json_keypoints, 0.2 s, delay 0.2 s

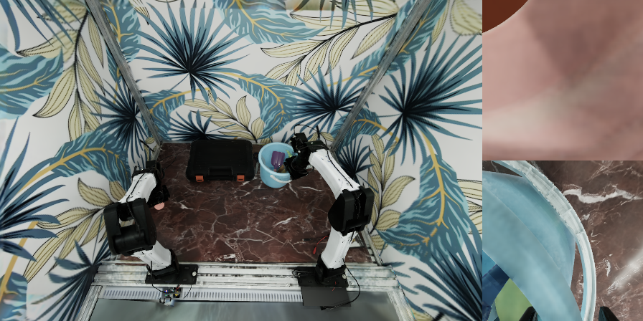R 402 -199 164, 20 10 -98, -89 -39 -22, 44. L 274 423 83, -1 24 -97, 55 -81 -20, 36. Camera -97 47 886, 62 -1 -78, 1 -100 3
{"right": {"points": [378.1, -210.7, 281.2, 430.2, -186.6, 171.1, 372.9, -212.0, 157.1]}, "left": {"points": [274.7, 394.5, 199.2, 289.2, 400.6, 77.0, 258.4, 445.6, 88.3]}}

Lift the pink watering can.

{"right": {"points": [352.2, -214.7, 346.9, 408.5, -184.7, 240.2, 355.6, -218.2, 222.7]}, "left": {"points": [276.1, 369.1, 247.5, 287.3, 387.7, 129.1, 281.0, 406.2, 133.1]}}
